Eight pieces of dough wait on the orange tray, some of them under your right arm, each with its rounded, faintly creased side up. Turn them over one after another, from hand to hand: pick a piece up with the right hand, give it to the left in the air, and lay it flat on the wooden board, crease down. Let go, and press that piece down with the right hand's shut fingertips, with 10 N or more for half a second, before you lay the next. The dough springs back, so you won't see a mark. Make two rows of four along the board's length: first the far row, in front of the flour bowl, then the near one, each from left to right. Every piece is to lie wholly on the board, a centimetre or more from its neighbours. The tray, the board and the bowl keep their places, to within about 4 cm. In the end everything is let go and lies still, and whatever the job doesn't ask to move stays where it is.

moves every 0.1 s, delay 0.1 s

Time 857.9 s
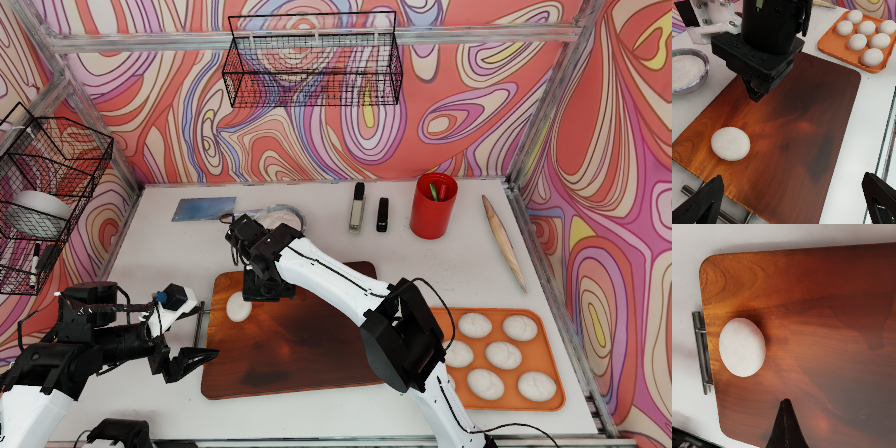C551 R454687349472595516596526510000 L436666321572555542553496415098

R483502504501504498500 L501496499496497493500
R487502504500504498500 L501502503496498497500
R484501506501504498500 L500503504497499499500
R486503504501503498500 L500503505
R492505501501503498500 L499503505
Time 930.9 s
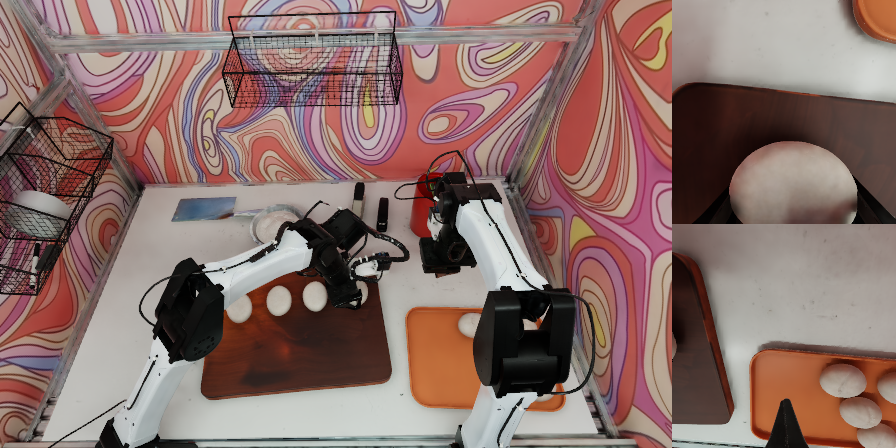C551 R548680357495600506600504504000 L503703359532595505519499402067

L501498501
L496502501
L492507501
L492508501
L496502502
L496502501
L496501501
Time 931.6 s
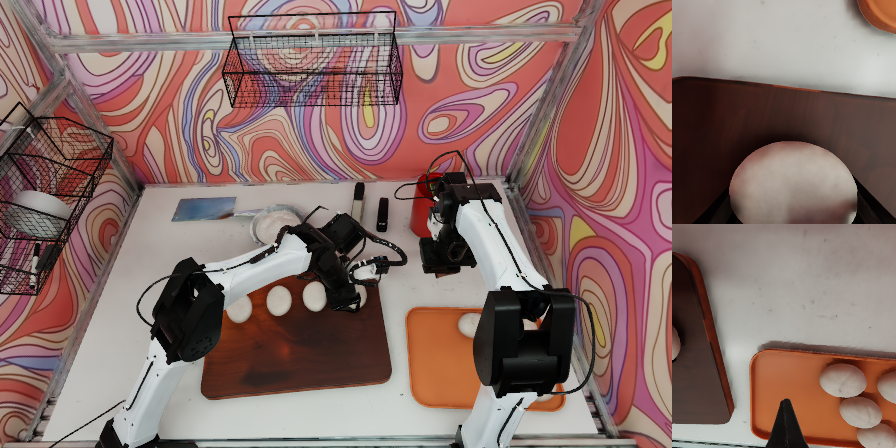C551 R548680357495600506600504504000 L503705358532595505519499402067

L496499501500501500533
L496498501500501500533
L495487501500501500527
L493477501
R493501501 L489463500501500498500
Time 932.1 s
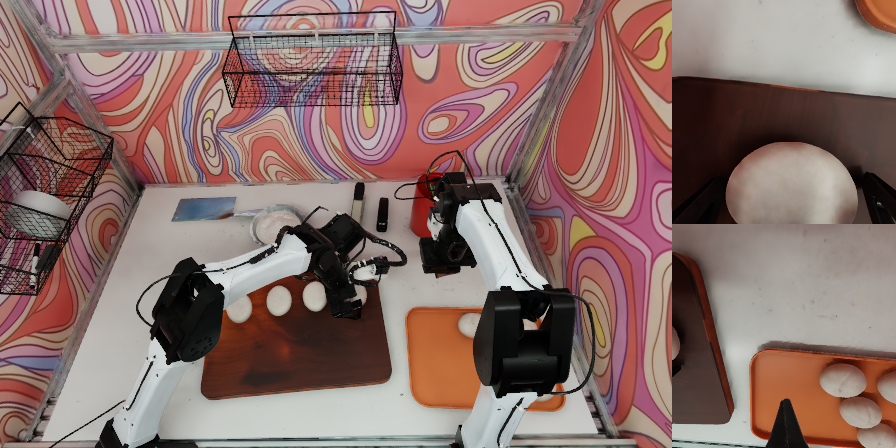C551 R548680357495600506600504504000 L502705357532595504518498402098

R485503501 L486451500502500495500
R475505502 L481442498502500489500
R469507503 L476440497502500484500
R475507504 L479454497502500486500
R475506504 L482458498502500483500
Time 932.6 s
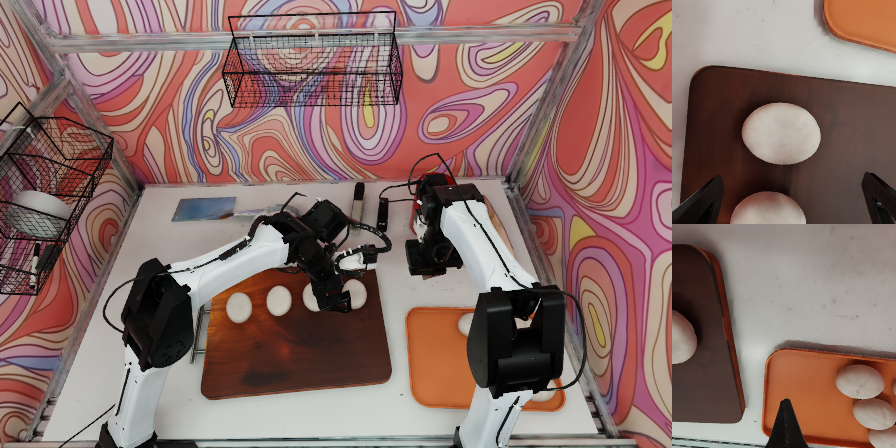C551 R540681357495600504600504507000 L496691355539592504520496402098

R474505505502503500500 L485460497503501481500
R478504506502503500500 L486467496502502484500
R475504507502503500500 L486459498504501481500
R473504508502503500500 L486454498505501479500
R477501508503503500500 L487462497504501482500
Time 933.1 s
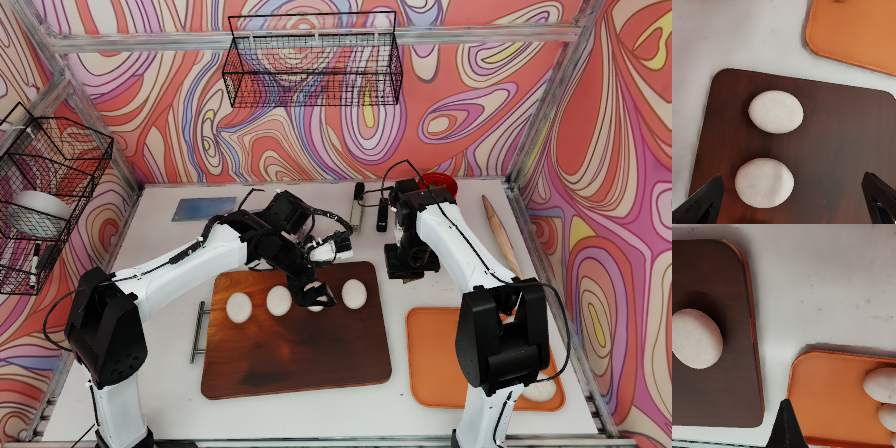C551 R530684356496600503600504506000 L489679352555583504520492402098

R473499510504502501500 L486458498504501480500
R472497512505503501500 L485457496504502479500
R476497512504503501500 L486465496503502483500
R473500511504502501500 L485459495504502481500
R472501511504503501500 L485456494505502479500
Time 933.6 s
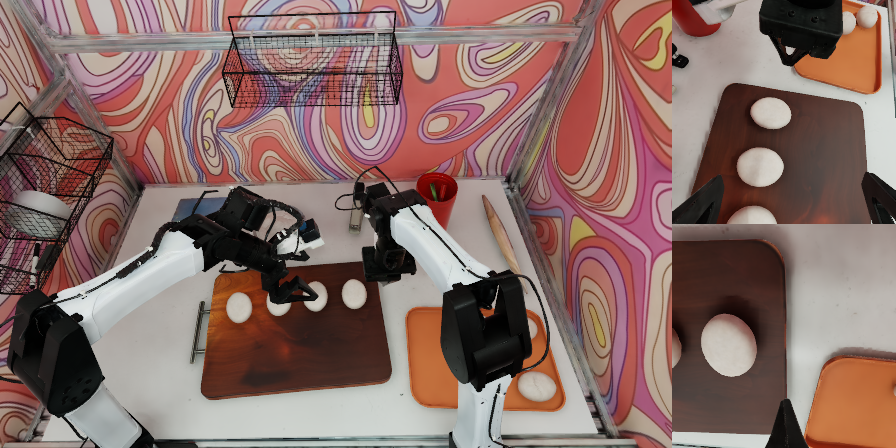C551 R519686356496600503600504506000 L482667350571570506520488403098

R475500510504502500500 L486464494504501482500
R472503511504502501500 L487463496504501483500
R470506512504503501500 L489464496503501484500
R473512513504503501500 L492474497502501488500
R477517512504502501500 L495481498502501492500
